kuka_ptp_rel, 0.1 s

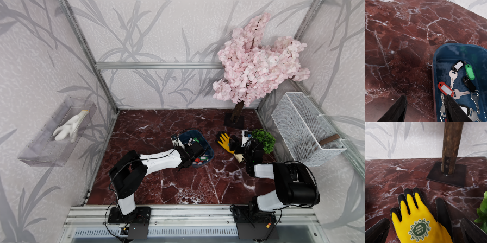R joints -2 86 19 46 -10 1, 380 -294 106, 93 12 -34, 10 -99 -8, 88. L joints -53 103 67 -33 -44 -75, 317 62 109, 71 20 -68, 41 -89 18, 46. Camera -123 45 894, 64 0 -77, 0 -100 0

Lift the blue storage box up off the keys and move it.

L: PTP_REL {A1 -0.36, A2 0.79, A3 1.09, A4 -0.73, A5 -0.02, A6 -0.81}
L: GRIP(45.9)
